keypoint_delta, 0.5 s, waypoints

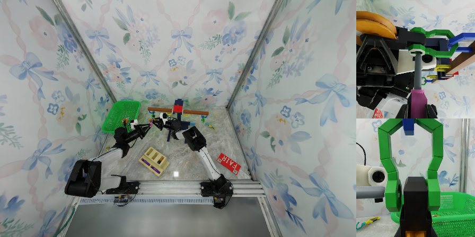R -196 709 551, -94 -31 12, 12 2 99, 21. L -203 662 465, 77 2 64, 0 -100 2, 19. Camera 898, 0 78 63, 100 0 0

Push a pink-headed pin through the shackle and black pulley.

R500500496501502493495499472 L500500500500510500500489500
